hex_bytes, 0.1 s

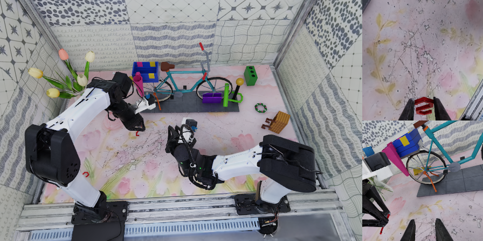R -34 688 375, -35 18 92, 86 45 24, 20. L -166 717 400, 37 93 -3, 55 -24 -80, 21. Camera 858, -1 86 51, 100 1 0

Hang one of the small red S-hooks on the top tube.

7637B981E7D9842854C7A8A382A7F77DB86383DFFF
